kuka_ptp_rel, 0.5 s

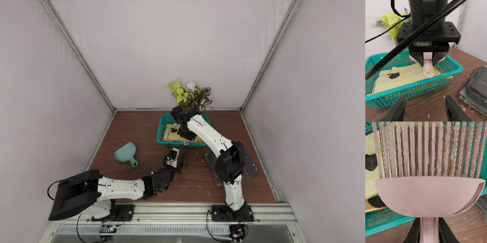R joints 35 117 115 -80 14 59, 361 -92 163, 24 -11 -96, -40 -92 0, 21. L joints -72 92 36 48 -46 -5, 248 -38 178, 91 -41 -10, -41 -91 -1, 49. Camera -54 -64 798, 65 1 -76, 0 -100 -1

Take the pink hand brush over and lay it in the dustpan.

R: PTP_REL {A1 1.66, A2 0.40, A3 0.88, A4 -1.10, A5 -0.47, A6 1.69}
R: GRIP(0.2)
L: GRIP(49.2)
